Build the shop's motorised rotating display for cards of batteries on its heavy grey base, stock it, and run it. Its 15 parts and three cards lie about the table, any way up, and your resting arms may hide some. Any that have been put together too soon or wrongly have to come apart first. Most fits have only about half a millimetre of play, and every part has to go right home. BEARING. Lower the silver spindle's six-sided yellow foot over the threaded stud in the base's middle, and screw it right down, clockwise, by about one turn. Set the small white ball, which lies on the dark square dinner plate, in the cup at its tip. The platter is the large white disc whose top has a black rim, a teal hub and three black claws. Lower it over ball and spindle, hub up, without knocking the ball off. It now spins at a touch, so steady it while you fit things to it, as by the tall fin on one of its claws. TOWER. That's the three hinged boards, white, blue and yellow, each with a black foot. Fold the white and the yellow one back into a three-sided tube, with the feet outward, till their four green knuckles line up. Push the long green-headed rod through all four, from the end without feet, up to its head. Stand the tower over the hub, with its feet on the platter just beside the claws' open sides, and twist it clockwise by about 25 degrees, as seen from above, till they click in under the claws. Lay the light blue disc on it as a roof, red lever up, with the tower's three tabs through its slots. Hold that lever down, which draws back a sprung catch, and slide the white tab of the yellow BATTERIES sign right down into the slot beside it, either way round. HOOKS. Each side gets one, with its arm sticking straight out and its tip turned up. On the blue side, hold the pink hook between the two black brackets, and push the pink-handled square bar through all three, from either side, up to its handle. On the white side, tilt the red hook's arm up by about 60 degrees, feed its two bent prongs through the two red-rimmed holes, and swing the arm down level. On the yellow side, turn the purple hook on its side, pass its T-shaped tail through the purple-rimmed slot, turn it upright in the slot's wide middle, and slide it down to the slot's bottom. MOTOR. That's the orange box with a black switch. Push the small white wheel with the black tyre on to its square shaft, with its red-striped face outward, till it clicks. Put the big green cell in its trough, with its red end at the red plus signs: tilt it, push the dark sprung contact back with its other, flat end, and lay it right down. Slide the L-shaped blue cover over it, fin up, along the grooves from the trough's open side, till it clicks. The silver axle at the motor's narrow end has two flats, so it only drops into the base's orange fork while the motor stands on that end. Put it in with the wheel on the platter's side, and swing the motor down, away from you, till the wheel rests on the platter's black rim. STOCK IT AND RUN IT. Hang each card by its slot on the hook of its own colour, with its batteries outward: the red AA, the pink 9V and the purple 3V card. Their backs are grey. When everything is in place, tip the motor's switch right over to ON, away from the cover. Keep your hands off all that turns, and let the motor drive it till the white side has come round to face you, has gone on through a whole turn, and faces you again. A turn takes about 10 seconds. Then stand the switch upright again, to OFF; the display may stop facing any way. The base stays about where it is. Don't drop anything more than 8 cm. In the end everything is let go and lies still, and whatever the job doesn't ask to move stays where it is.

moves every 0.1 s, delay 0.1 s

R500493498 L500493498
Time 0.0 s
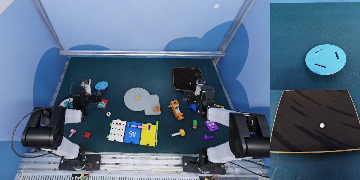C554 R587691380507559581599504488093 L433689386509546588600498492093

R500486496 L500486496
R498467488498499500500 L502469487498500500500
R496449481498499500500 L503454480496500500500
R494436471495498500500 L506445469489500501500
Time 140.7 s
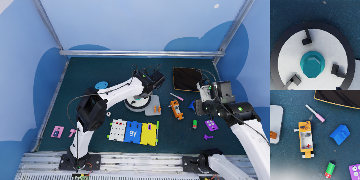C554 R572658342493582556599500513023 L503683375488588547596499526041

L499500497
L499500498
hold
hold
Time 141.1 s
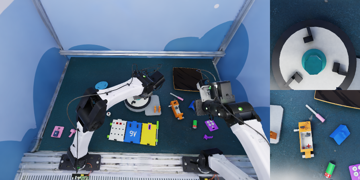C554 R572658342493582556599500513023 L503683374488588546596499527041

hold
L499500495497502500500
L498500490494503500500
L496501475486508499511
L495504462479512498511
L492512446471517498516
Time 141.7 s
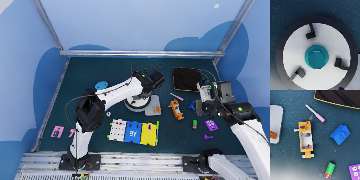C554 R572658342493582556599500513023 L502681371489590542597500525049

L491520436465520497510
L492533430461522497510
L494540428461523497506
L497543434464522496500
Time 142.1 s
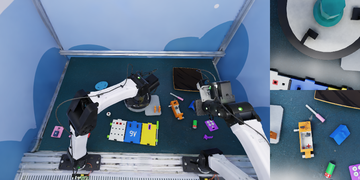C554 R572658342493582556599500513023 L498686354494599516600504507065

L498541441468519495500
L502530457476515495500
L505523469482511494500
L507515482488507495500
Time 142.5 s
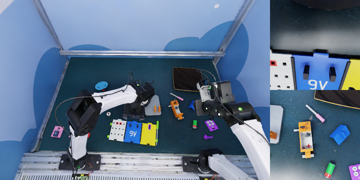C554 R572658342493582556599500513023 L494697339494599489599505491066

L506512488492505496500
L505510492494503498500
L504510493494503498500
L503509493495502499500
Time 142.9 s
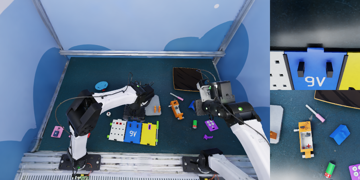C554 R572658342493582556599500513023 L495698337497599485599501487066

L503509493495502499500
L501509494495501500500
L500509496496501501500
L500507497
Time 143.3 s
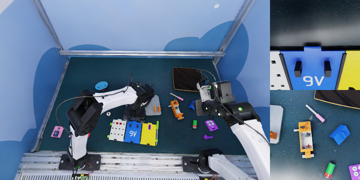C554 R572658342493582556599500513023 L496699336497598483599500486067

L500503499
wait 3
L499503500
L499506499
L498511498
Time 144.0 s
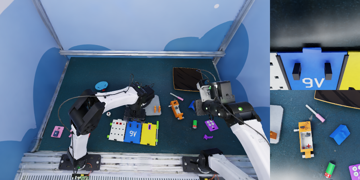C554 R572658342493582556599500513023 L496700335497598481599500485067

L499514498
L500514498
L501511500
L501509500
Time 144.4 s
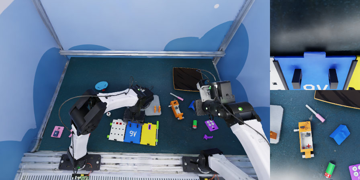C554 R572658342493582556599500513023 L495704334496598480599501485067

L501509501
L501510500
L501508500
L501507500
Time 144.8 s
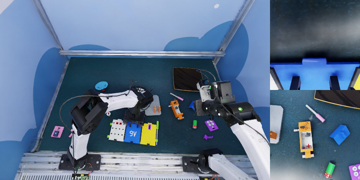C554 R572658342493582556599500513023 L495707334496598481599501485067

L501505500
L501504500
L500503500
hold
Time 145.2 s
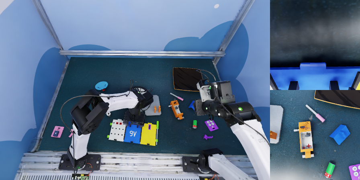C554 R572658342493582556599500513023 L495708334497598481599500484067

hold
hold
L500501500500500500492
L500501500500500500492
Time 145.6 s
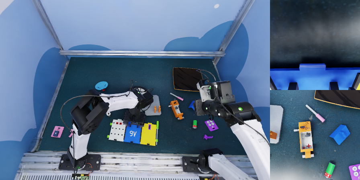C554 R572658342493582556599500513023 L495709334497598481599500484065

L500501500500500500470
L500501500500500500474
L500501500500500500484
L500501500500500500484
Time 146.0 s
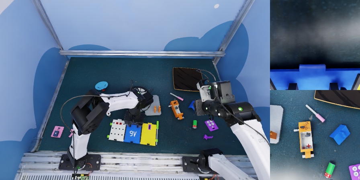C554 R572658342493582556599500513023 L495709334497598481599500484050

L500501500500500500484
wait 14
L500497500
L500493500
L500485500
L500478500
L500474500
L500472500
L500474501
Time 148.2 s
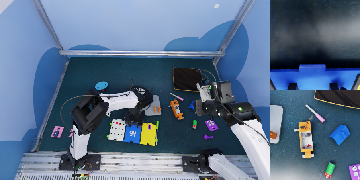C554 R572658342493582556599500513023 L495708334496598481599501484050

L500477500
L501478501
L502479502
L502479502
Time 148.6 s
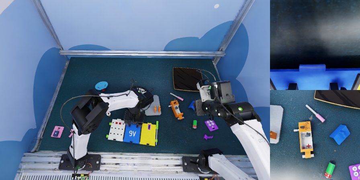C554 R572658342493582556599500513023 L494707333495598480599502484050

L502479502
L502481502
L501486501
L500493500
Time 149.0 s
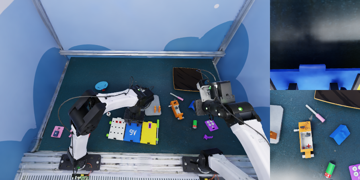C554 R572658342493582556599500513023 L495702334497598481599500484050

hold
hold
hold
L501502501
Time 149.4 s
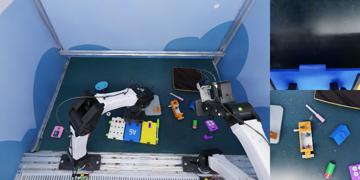C554 R572658342493582556599500513023 L495701333497598481599500484050

L501502501
L501502501
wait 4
R494501494499495501500 L502496501503501499490
R488501489499490502500 L502491500506501498490
R473500473496478506506 L504475499514504495490
R460501458494467508506 L504460498522505493490
R448502445491457510505 L504450497529507491490
R443503437489451511500 L505450499533507490490
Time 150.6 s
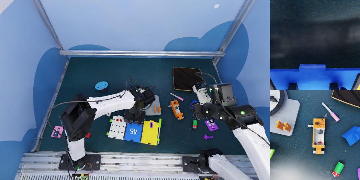C554 R564657336478582552595505532029 L497693332502600494598496478050

R444503436488451512500 L504459502537507489490
R447501436488452512500 L505467505540506489490
R459499448490462510500 L507472507543506487490
R470499460492472508500 L511472510546506485490
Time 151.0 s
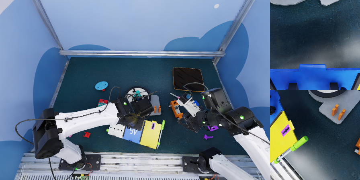C554 R547658320450582528568518571030 L497680327516596525593494464050

R484498475495484506500 L514477513547506483490
R491499484496491504500 L516479514547506482490
R496500489496495502500 L516486515544505482490
R498501491497496501500 L517488514542504481490
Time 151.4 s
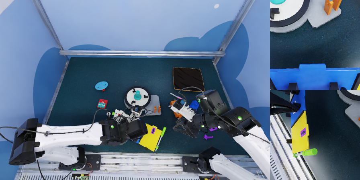C554 R541657315442580517555523580030 L498679325532577555587499450050

R498501492497496501500 L517485514534502481490
R498501492497496501500 L516479513527500482490
R499501493497497501500 L515472513519498483490
R499501495 L512473510513497486490
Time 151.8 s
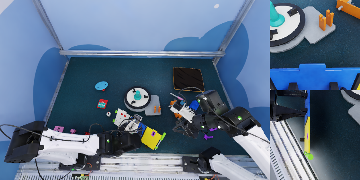C554 R541657313441579515553524581030 L500682326544557570583505444050

R500501497 L507479508509497490490
L504485506507497493490
L502489505506497495490
L501491505505497495490
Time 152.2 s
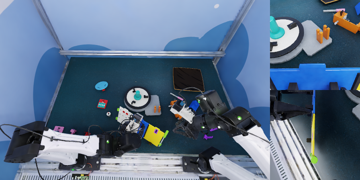C554 R540657312440579512551526582030 L503678327547549573583503444050

L501493504504498496490
L501495503502498497490
L501496502
L501498501
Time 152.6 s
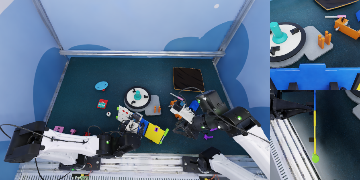C554 R540657312440579512551526582030 L503676328547545576584502446050

hold
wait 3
R498503501
R496506501
R491512503
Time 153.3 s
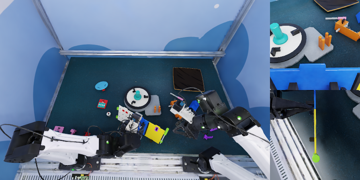C554 R540658312440579512551526582030 L503676328547545576584502447050

R487514504
R489511507
R490508510503504500500
R491506511503504500500
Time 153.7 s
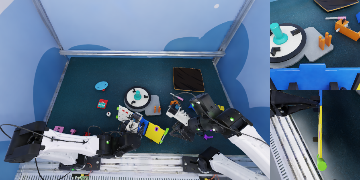C554 R537662311440580508549528583030 L503676328547545576584502447050

R492507509503504500500
R493507509503504500500
R493506509503503500500
R493505509503503500500
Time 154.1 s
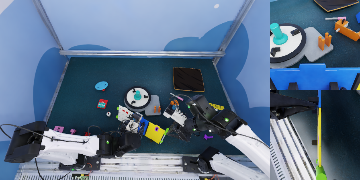C554 R535665312440580508549528582030 L503676328547545576585502447050

R494504509503503500500
R495503508503503500500
R496502508503503500500
R497501507503503500500
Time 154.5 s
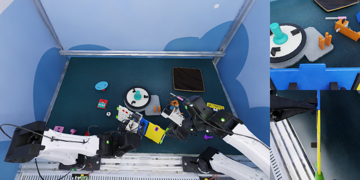C554 R533667312441580509550528582030 L503676328547545576585502447050

R498500506503503500500
R499499506502502500500
R499499505502502500500
R500499505502502500500
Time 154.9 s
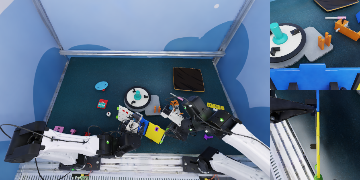C554 R533668313441580509550528582030 L503676328547545576584502446050

R500498505503502500500
R500498505502502500500
R500498504
R500499502
R500499501
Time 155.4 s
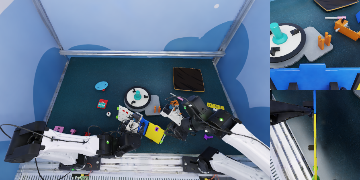C554 R533668314441580511551527582030 L503676328547545576584502446050

hold
R500499500501500501494
R500498500501500501494
R500499500500500500481
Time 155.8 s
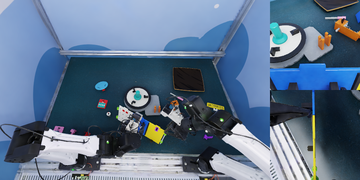C554 R533667314441580512552526581027 L503676328547545576584502446050

R500500499499500500484
R500501499499500500492
hold
hold
